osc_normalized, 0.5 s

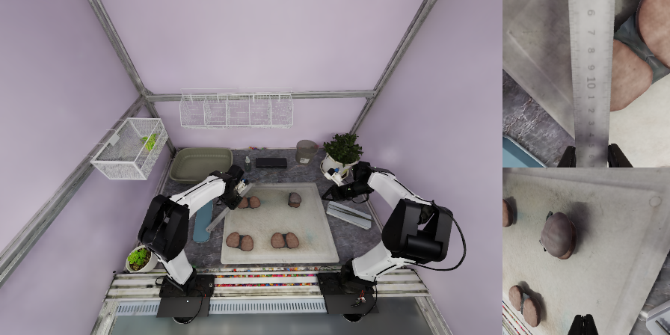R 318 -286 116, 16 57 -81, 24 -82 -53, 0. L 317 149 71, 13 -3 -99, -63 -78 -6, 24. Camera -52 57 795, 63 0 -77, -1 -100 -1

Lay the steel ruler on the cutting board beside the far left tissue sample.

[0.000, 0.000, 0.000, 0.000, 0.000, 0.000, 1.00, 0.212, -0.324, -0.003, 0.028, -0.042, -0.396, 0.77]
